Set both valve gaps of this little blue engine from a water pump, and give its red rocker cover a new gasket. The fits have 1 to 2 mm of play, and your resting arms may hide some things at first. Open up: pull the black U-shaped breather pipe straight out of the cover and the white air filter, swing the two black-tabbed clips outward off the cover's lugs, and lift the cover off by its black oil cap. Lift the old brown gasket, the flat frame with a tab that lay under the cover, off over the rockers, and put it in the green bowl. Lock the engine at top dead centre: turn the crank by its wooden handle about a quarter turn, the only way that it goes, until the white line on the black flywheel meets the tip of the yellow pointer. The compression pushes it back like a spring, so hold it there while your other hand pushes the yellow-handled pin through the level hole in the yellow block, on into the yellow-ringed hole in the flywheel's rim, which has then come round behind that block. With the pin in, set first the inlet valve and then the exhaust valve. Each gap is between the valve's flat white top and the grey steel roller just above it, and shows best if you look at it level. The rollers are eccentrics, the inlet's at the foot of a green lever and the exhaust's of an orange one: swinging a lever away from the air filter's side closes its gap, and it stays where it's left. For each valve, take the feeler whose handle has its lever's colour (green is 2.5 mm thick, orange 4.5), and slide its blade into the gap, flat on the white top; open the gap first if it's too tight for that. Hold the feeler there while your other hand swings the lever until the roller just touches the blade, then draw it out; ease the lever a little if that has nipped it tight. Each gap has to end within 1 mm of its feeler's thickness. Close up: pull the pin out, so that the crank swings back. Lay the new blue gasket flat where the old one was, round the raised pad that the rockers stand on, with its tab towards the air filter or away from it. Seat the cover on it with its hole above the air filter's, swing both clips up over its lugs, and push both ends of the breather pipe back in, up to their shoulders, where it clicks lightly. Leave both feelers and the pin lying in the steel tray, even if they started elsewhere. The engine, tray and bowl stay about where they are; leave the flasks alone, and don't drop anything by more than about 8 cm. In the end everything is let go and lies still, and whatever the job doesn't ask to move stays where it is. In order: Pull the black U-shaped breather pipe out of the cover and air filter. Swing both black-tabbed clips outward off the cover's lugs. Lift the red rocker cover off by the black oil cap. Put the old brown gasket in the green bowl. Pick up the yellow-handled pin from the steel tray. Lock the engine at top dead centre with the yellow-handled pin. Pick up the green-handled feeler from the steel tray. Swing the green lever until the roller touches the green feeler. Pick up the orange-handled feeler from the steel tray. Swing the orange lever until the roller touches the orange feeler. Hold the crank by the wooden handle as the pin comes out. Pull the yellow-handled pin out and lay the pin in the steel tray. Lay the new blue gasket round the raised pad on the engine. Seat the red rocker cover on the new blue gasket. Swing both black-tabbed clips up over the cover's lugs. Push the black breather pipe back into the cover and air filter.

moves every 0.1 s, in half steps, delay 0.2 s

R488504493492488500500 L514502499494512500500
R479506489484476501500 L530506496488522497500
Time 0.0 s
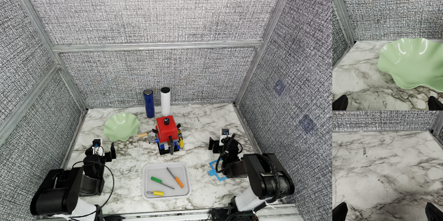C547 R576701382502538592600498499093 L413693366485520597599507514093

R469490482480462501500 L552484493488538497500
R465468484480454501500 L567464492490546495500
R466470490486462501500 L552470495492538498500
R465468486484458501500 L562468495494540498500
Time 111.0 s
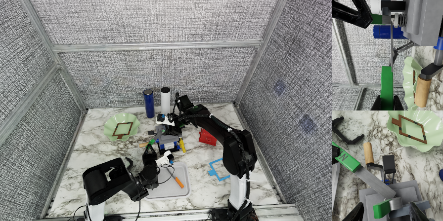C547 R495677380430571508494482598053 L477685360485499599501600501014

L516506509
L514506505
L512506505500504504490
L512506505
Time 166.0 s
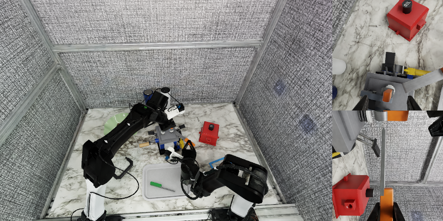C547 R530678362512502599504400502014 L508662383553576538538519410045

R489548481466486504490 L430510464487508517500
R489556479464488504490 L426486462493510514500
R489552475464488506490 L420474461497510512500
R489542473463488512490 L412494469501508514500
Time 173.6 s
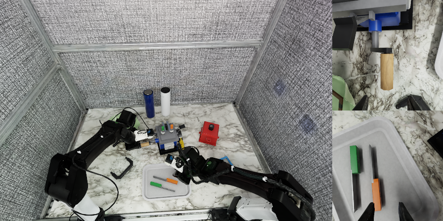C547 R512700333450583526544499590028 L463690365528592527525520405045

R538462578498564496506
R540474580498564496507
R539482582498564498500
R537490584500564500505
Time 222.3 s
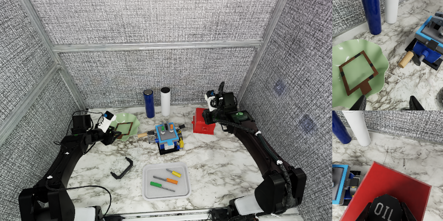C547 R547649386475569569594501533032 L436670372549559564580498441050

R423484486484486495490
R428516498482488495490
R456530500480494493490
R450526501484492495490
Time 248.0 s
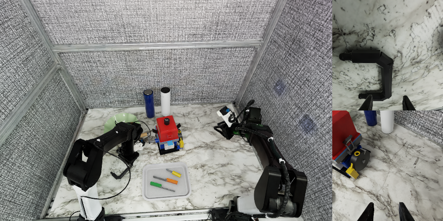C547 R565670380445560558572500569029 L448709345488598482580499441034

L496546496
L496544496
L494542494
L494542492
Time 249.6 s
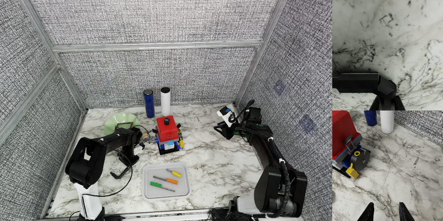C547 R565670380445560558572500569029 L447718345489598484581500441016

L497514490496500502485
L499512490
L499514490
L499514490
L499514490
L497514490
L499482488
L501450488498502500490
L515430481508508492490
L529412478523514481490
L543408476534520474490
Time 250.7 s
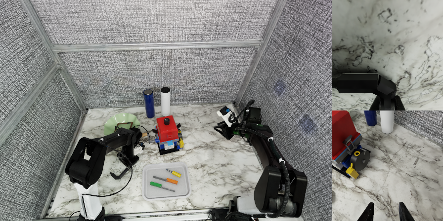C547 R565670380445560558572500569029 L447716344488598482581499441016

L550422471534522470490
L555438475532524468490
L557444481532524464490
L563442485534524462490
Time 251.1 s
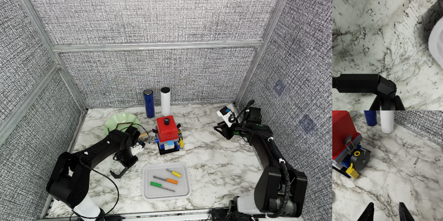C547 R565670380445560558572500569029 L451704340499600500576501435016

L569438490534524460490
L576438494534526458490
L580440498535526456490
L584442503535526454490
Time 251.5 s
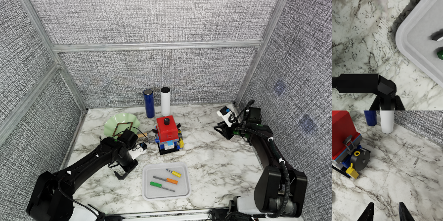C547 R565670380445560558572500569029 L458697336516598513569499427016

L590438507535526452490
L591438513537526452490
L593438519537526450490
L595442525539526450490
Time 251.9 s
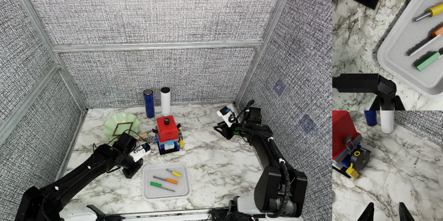C547 R565670380445560558572500569029 L468691335535591523560497420016

L596442531539526448490
L598440536541526444490
L598436538541526442490
L598434538539526440490
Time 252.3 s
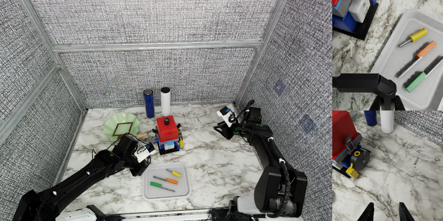C547 R565670380445560558572500569029 L478690337553580529552496415016

L598434538539526440490
L596438535537526442490
L592438533535526442490
L592434531535526440490
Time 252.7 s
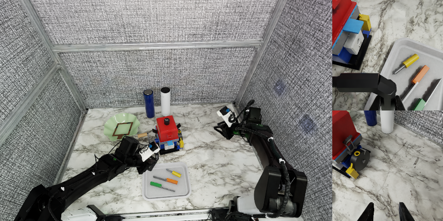C547 R565670380445560558572500569029 L488689341571563532544495410016

L591430529536526438490
L587426527535526440490
L579418522537526444490
L569414518535524448490
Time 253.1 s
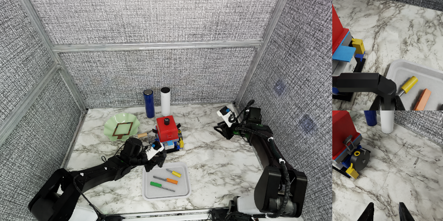C547 R565670380445560558572500569029 L498691346584545529536493407016

L554416509532520458490
L540432502526516467490
L530444500521512477490
L524458497517510483490
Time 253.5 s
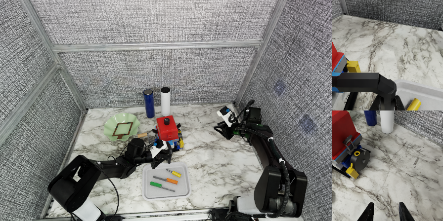C547 R565670380445560558572500569029 L504688349592529527530494405016

L522468497513510487490
L522472495513510489490
L520476495511508489490
L520472497513508489490
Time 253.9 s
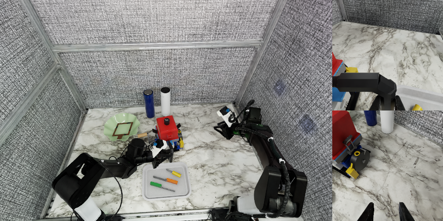C547 R565670380445560558572500569029 L505689349593527526528494404016

L518468497513508489490
L518464497513508489490
L518462495513508489490
L516462495513508489490
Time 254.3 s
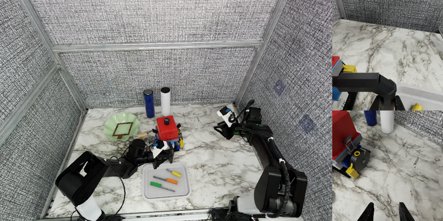C547 R565670380445560558572500569029 L506691349593528525528494404016

L516460497513508489490
L516460497513508489490
L516464497513506491490
L512470501510504493490
L508478502508502494490
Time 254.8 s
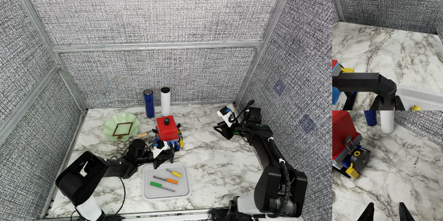C547 R565670380445560558572500569029 L507689348594525524525496403016

L502488504
L500494502
hold
hold
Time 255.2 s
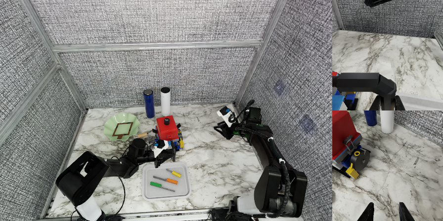C547 R565670380445560558572500569029 L508686349595521523524499403016

hold
L493502510502498500490
L489502519504498500490
L491500518
L491502520506500500490
L491508520
L493512516
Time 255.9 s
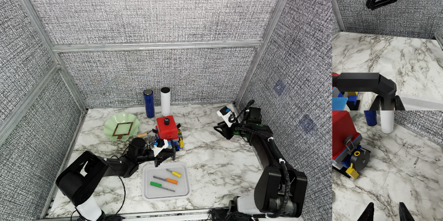C547 R565670380445560558572500569029 L508685350595520524524500403016

L493512518
L493512518504498502490
L491512518
L491512514
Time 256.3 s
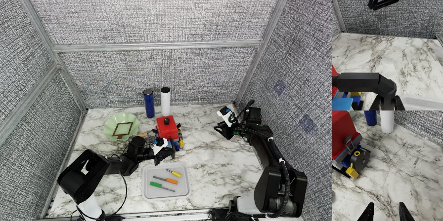C547 R565670380445560558572500569029 L507685352595520524524501403016

L493510510
L498508504500500500490
L502506500
L502508500
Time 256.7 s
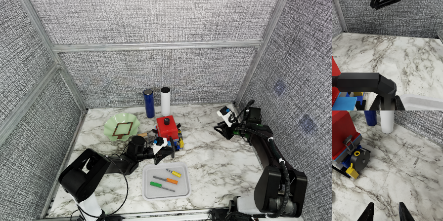C547 R565670380445560558572500569029 L507686353595520524524501403016

L502508500
L500510502
L498510502
L498510502
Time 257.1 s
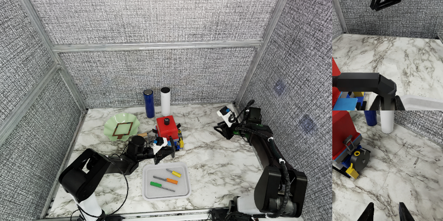C547 R565670380445560558572500569029 L507685353595519524524502403016

L498510502
L500510500
L500508500
L500504500
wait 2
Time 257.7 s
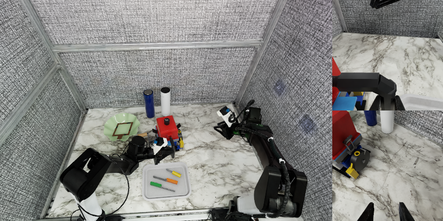C547 R565670380445560558572500569029 L507686353595520524524501403016

hold
L498502502
L498502504
L498502504
L498502506498500500490
L498500506
L498498508
L497496510
L495496512
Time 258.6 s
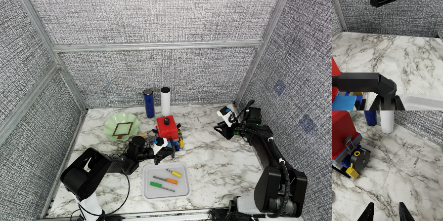C547 R565670380445560558572500569029 L507687353595520524524501403016

L495498512
L495500510
L495500510
L495500510
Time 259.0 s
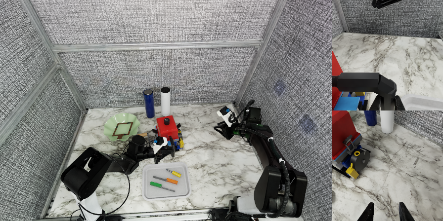C547 R565670380445560558572500569029 L507686354595520525525501403016

L493500516
L493500518498498500490
L493500524
L492500528
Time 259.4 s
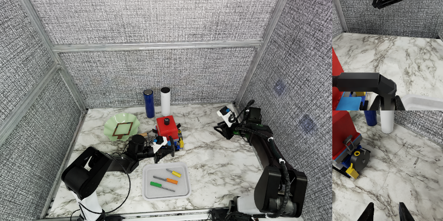C547 R565670380445560558572500569029 L507687355595520523524500403016

L490500532500494500490
L492500534502492502490
L492500536502490502490
L492500538504488502490
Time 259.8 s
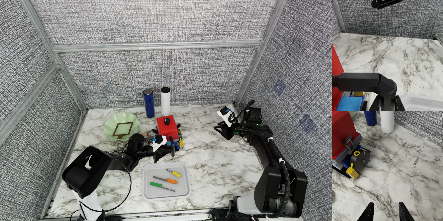C547 R565670380445560558572500569029 L506686355596519521521498402016

L490500536504488502490
L492500536504488502490
L492500536504486504490
L492502536504486504490
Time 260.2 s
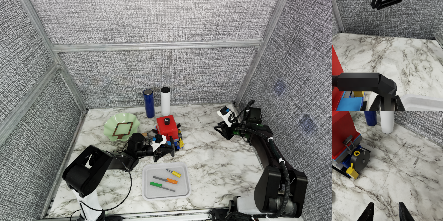C547 R565670380445560558572500569029 L506686355596519520520498402016

L492502536504486504490
L492502536504486504490
L492502536504486504490
L492502536504486504490
L492502536504486504490
L492502536504486504490
L494502528504486504490
L497502520504486502490
L497502514504486502490
L500502506504486502490
L500502502504486504490
L500502496504488504490
L498502496504490504490
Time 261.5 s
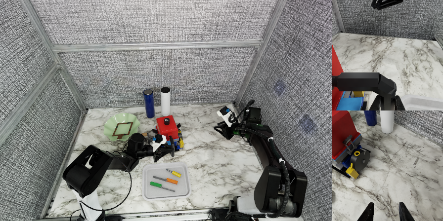C547 R565670380445560558572500569029 L507686355596518521522498402016

L498500492502492502490
L499500486502492502490
L501498484502494502490
L499492488502494500490
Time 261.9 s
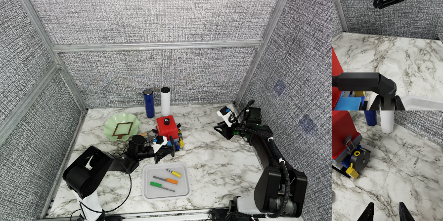C547 R565670380445560558572500569029 L507687355595519524525499403016

L498482496504494498490
L496480498504494496490
L496478498504494496490
L496480496504496496490
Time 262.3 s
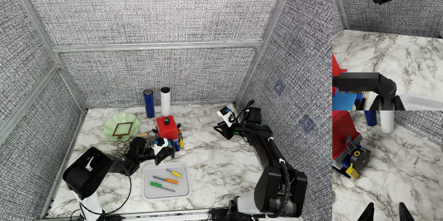C547 R565670380445560558572500569029 L508688354594520527527499404016

L498480496
L496486496502500498490
L496492494502502500490
L496490494
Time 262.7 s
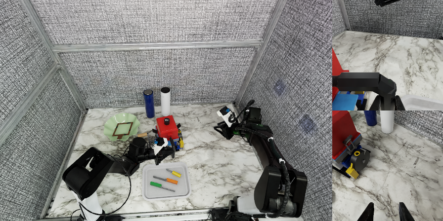C547 R565670380445560558572500569029 L508688354594520528528499404016

L498490492
L498490492
L498490492
L496490492
L498490492
L498492492
L498498494
L498504496
L498506496
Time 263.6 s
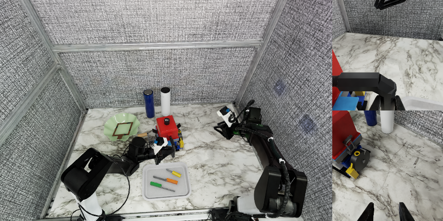C547 R565670380445560558572500569029 L508686354594519527528501404016

L498504498
hold
hold
hold
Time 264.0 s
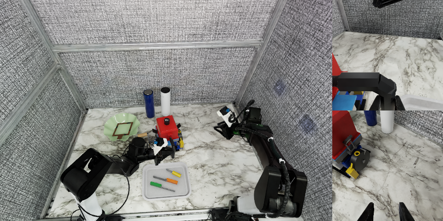C547 R565670380445560558572500569029 L507687353594520527527500404016

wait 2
L500498504
L500498504
L500498506
L500498508500502500490
L499496510
L499496512
L497494518
L497492520
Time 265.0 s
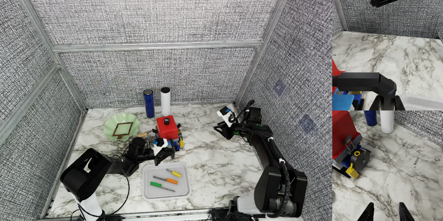C547 R565670380445560558572500569029 L507687352595520525525499403016

L499492522
L499494520
L499496520
L497498524
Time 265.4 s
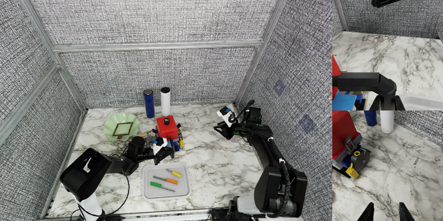C547 R565670380445560558572500569029 L507686353595520525525500403016

L496500530500496500490
L496500532
L494504532
L494506536500494500490
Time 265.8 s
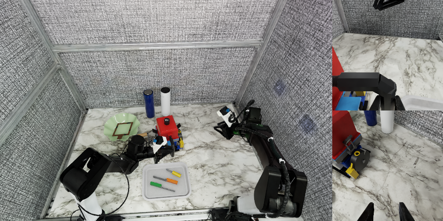C547 R565670380445560558572500569029 L507685355595519525525500403016

L494506542500492500490
L494504538502490500490
L494502538502490500490
L494500536502492500490
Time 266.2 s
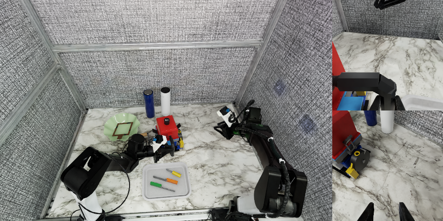C547 R565670380445560558572500569029 L506686356595520524525499403016

L494500536502492500490
L494500534504490500490
L494500532504490500490
L494500532504492500490
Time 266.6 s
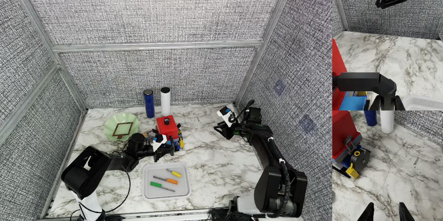C547 R565670380445560558572500569029 L506686357595520524525498403016

L495500526504492498490
L497500518504494498490
L500498508
L500498508
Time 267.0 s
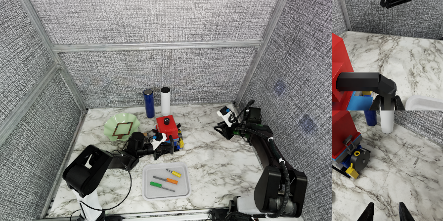C547 R565670380445560558572500569029 L506686359595520526526498404016

L500498508
L500498508
L500498506502498500514
L500500502
L500500500500500500521
L498506492496502500510
L473504480494504502505
